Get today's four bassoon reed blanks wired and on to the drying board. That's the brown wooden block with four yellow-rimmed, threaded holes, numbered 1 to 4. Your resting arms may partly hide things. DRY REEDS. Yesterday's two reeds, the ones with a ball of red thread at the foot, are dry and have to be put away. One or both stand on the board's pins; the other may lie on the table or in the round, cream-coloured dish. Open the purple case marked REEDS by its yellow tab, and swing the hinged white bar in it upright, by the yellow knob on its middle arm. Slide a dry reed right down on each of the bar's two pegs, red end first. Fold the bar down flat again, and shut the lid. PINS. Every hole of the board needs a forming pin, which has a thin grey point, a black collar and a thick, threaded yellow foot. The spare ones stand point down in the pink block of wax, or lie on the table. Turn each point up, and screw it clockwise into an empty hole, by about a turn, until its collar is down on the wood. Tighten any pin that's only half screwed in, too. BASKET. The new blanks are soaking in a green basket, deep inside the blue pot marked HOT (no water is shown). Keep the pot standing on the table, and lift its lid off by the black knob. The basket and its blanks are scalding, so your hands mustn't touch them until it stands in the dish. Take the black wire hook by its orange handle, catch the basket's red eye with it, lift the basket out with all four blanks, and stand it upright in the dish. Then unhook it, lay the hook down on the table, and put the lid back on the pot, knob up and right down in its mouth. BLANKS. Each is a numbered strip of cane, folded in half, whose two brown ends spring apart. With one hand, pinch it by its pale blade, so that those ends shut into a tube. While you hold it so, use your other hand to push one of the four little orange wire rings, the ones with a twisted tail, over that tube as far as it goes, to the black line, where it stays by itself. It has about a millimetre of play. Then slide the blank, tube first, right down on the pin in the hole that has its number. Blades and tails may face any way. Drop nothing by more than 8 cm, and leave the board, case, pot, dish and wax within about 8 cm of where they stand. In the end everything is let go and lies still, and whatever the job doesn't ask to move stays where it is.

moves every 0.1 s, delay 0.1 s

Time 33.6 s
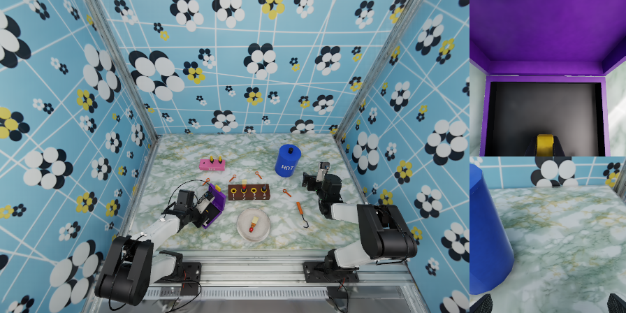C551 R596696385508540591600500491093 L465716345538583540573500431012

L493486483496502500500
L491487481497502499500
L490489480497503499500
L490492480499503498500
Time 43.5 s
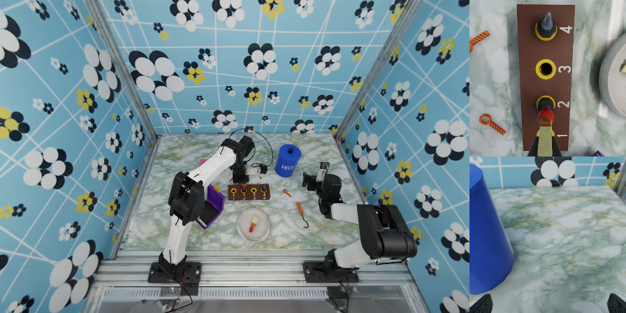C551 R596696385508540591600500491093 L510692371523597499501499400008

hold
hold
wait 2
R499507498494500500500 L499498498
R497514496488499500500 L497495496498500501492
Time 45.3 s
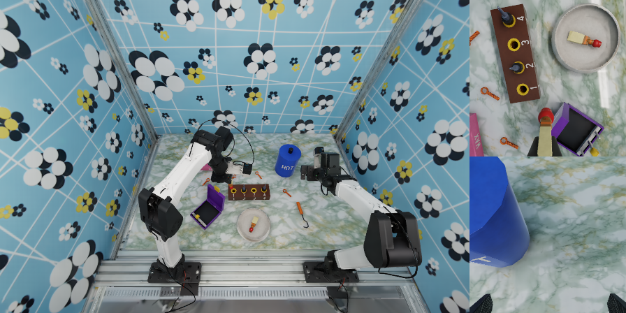C551 R590688385503571570600498497093 L492667355531595497482503402008

R496493499 L440534458502518505492
R496493500 L442541461502517507492
R496492500 L450543468502514507492
R497493501 L456543473502512508492
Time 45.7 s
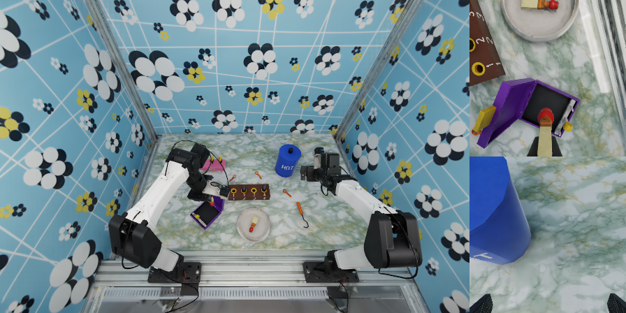C551 R590688384502572570600499498093 L473675340528596492467502405008

R498496501 L469538483502509507492
L478532489501506506492
L486524496500503505492
L489520497499501504492
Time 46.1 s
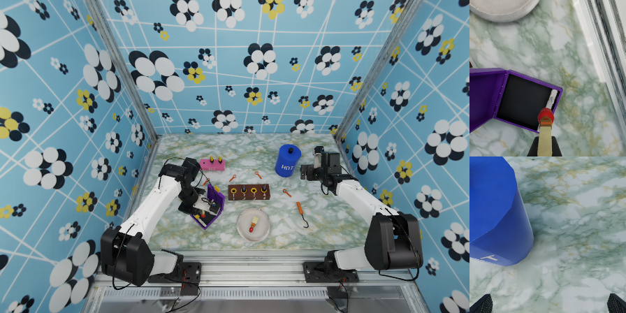C551 R589686385502571571600499498093 L465684333524597492460502408008

L490516497498500504492
L490513496498500504492
L491511496498500504492
L491510495497500504492
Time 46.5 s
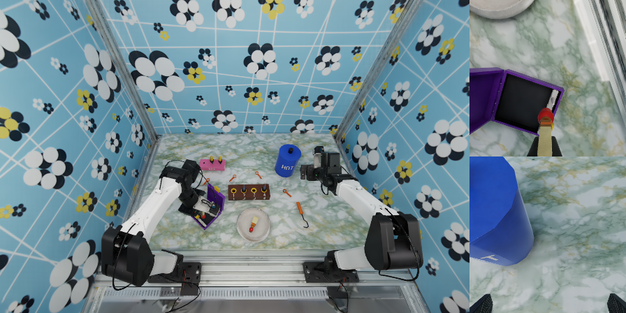C551 R589686385501571571600499499093 L465687334524597492459503409008

L490509495497499504492
L490509494497499504492
L490509494497499504492
L492507495497500503492
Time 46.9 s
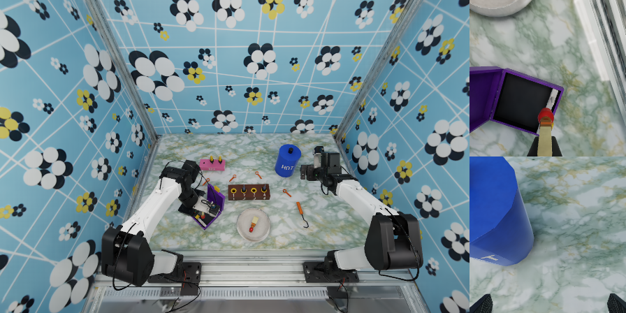C551 R589686385501571571600499499093 L464688333523597492459502409008

L495504497
L497502498
L499502498
L500501498
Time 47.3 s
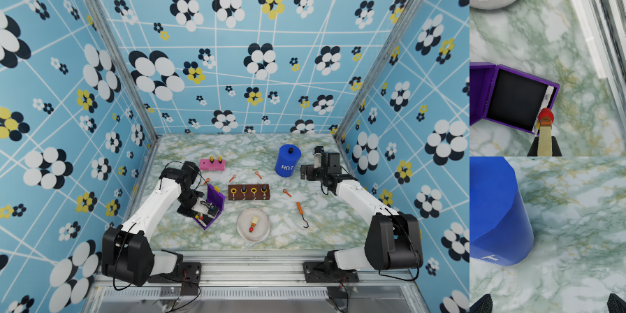C551 R589686385501571571600499499093 L463689333521597491459501409008

hold
hold
hold
hold
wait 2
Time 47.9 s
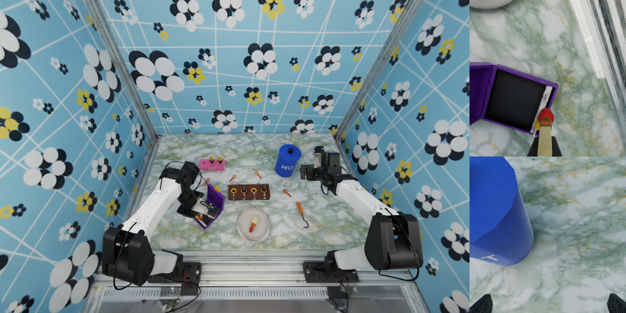C551 R589687385501571571600499499093 L462689332521597490459499409008

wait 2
L501502501
L502503502501500499492
L502507502
L503509503
L503508503
L502506504
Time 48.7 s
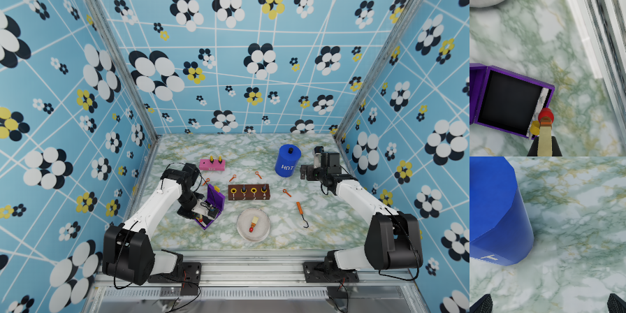C551 R589687385501571570600499499093 L462691331521597488459498409008

L502503504
L503501505
L503499505
L503499504
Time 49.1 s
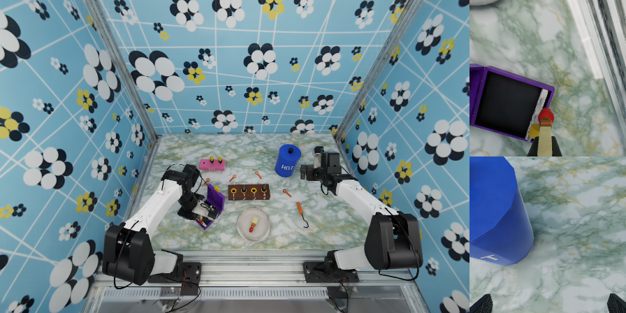C551 R589687385501571570600499499093 L462693331521597488459498409008

L502499504
L502499504
L502499503
L502499502
hold
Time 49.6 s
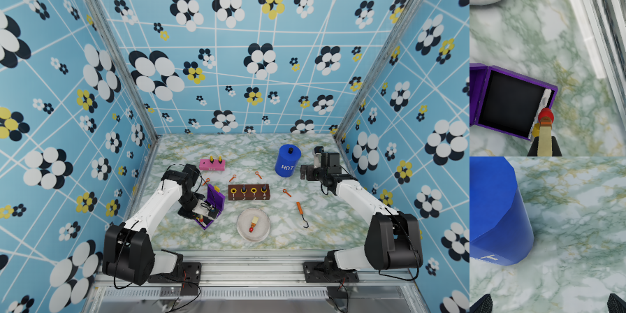C551 R589687385501571570600499499093 L462693332521597490459499409008

hold
hold
hold
hold
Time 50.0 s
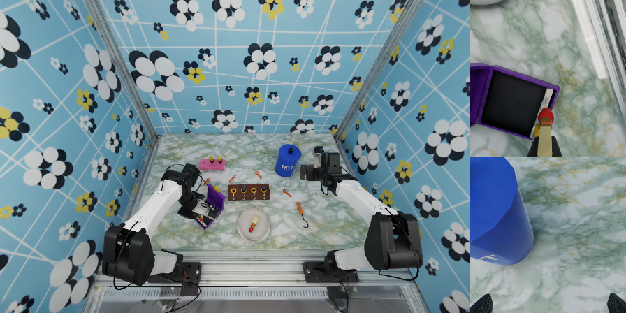C551 R589687385501571570600499499093 L462692333521597491459500409008

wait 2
L501502499
L501504500
L500505500
L500505501
L500505501
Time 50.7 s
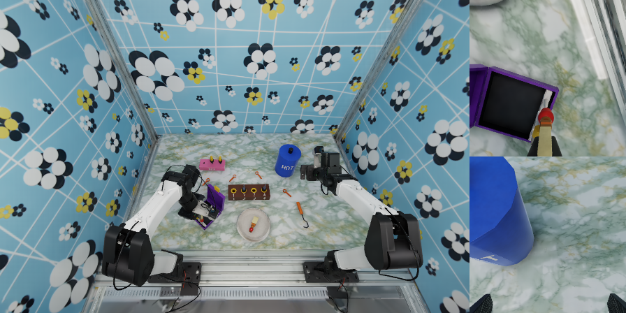C551 R589687385501571571600499499093 L463693332522597490459500409008

L501505502
L501505502
L501505502
L500505501
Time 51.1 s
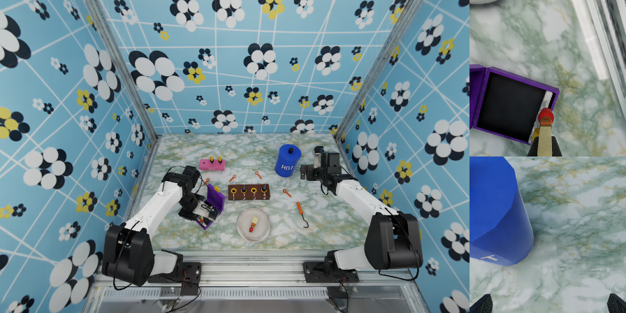C551 R589687385501571571600499499093 L463695332522597491459500409008

L500505501
L500504501
L500504502
L500504502
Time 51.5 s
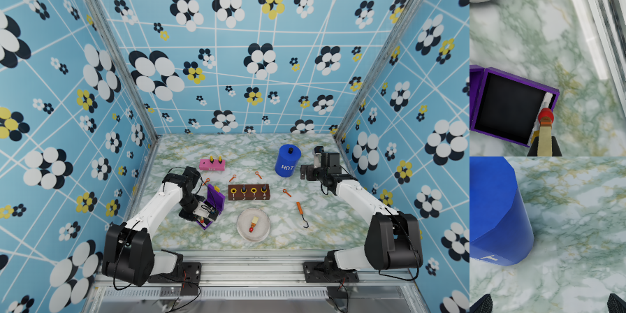C551 R589687385501571571600499499093 L463696332522597491459500409008

L500504501
L501505501
L500505501
L500505501
